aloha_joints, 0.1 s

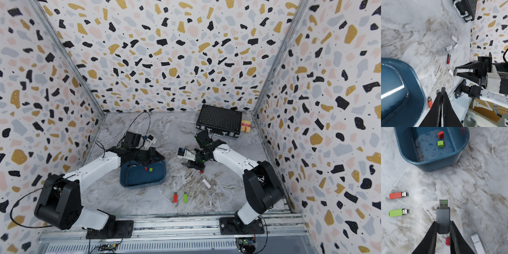R joints 29 94 63 -40 -29 -46, 271 -66 103, 4 55 -83, 99 -16 -6, 18. L joints -20 86 53 -23 43 -36, 290 74 144, 16 -79 -59, -6 -60 79, 5. Camera -102 -52 880, 63 -3 -78, -3 -100 1
[-0.352, 1.505, 0.928, -0.395, 0.754, -0.623, 0.05, 0.501, 1.636, 1.096, -0.694, -0.499, -0.803, 0.19]

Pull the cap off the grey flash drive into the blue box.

[-0.284, 1.402, 0.761, -0.224, 0.562, -0.227, 0.00, 0.719, 1.429, 0.935, -0.774, -0.081, -0.135, 0.00]
